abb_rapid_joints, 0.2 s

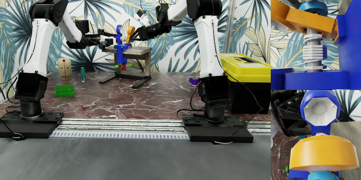R joints 19 111 91 -10 -45 -20, 471 -21 246, 35 87 -35, 92 -40 -6, 43. L joints -10 119 76 46 49 90, 520 78 240, 50 -87 2, 3 -1 -100, 26. Camera -658 -73 354, 95 4 -32, 4 -100 0
T_ROB_R: MoveAbsJ [18.9,111.2,90.8,-9.6,-44.5,-19.9], vmax, fine, tool0;
T_ROB_R: g_MoveTo 42.5;
T_ROB_L: MoveAbsJ [-10.3,119.3,75.7,46.4,49.1,89.9], vmax, fine, tool0;
T_ROB_L: g_MoveTo 25.9;

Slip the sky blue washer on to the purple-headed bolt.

T_ROB_R: MoveAbsJ [14.9,106.0,85.4,-13.0,-48.2,-22.5], vmax, fine, tool0;
T_ROB_R: g_MoveTo 41.7;
T_ROB_L: MoveAbsJ [-10.9,118.8,76.4,43.5,49.5,90.1], vmax, fine, tool0;
T_ROB_L: g_MoveTo 15.1;
